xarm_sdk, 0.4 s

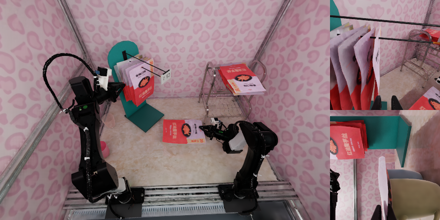R 349 -154 119, 46 89 -3, 0 -3 -100, 5. L 391 287 449, 75 -65 -11, -65 -76 9, 13. Camera -145 95 870, 66 -2 -75, -3 -100 0
right.set_servo_cartesian([348.9, -153.8, 119.0, -91.5, -0.8, -27.5])
right.set_gripper_position(47)
left.set_servo_cartesian([390.9, 287.0, 449.0, 142.1, -81.9, -3.0])
left.set_gripper_position(122)

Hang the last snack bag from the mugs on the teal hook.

right.set_servo_cartesian([346.8, -157.6, 150.5, -88.3, -1.6, -28.1])
right.set_gripper_position(14)
left.set_servo_cartesian([346.6, 241.4, 436.6, 233.5, -82.2, -93.7])
left.set_gripper_position(130)
